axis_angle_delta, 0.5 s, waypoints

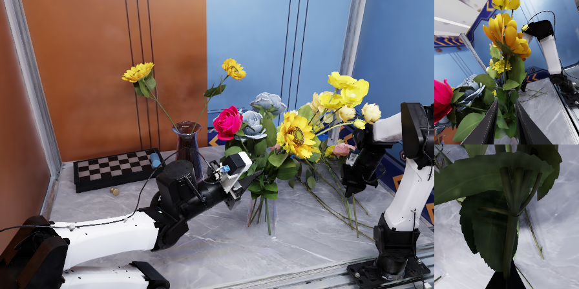R 269 -353 54, 23 10 -97, -37 -91 -18, 1. L 120 31 296, 30 -93 20, -78 -36 -51, 30. Camera -512 271 721, 85 -21 -48, -24 -97 0

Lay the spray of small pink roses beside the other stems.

right position: -1.2 0.5 -1.7; rotation: 0.36 0.92 0.14 3.5; gripper: 0.0
left position: 0.0 0.0 0.0; gripper: 3.0
